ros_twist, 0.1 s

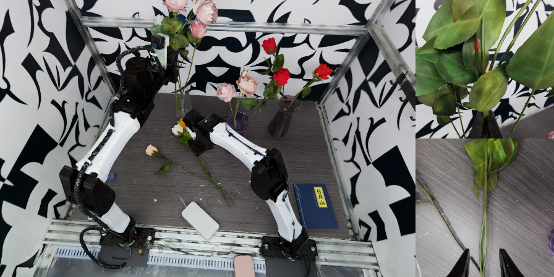R 346 59 104, 18 17 -97, 60 -80 -2, 31. L 497 143 462, 93 -36 6, -36 -93 -5, 3. Camera -121 -2 928, 54 3 -84, 6 -100 1

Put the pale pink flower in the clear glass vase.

right_twist: {linear: {x: 0.003, y: 0.000, z: 0.003}, angular: {x: 0.00, y: 0.00, z: 0.00}}
right_gripper: {position: 0.030}
left_twist: {linear: {x: 0.124, y: 0.015, z: 0.080}, angular: {x: -0.07, y: -0.30, z: 0.01}}
left_gripper: {position: 0.000}
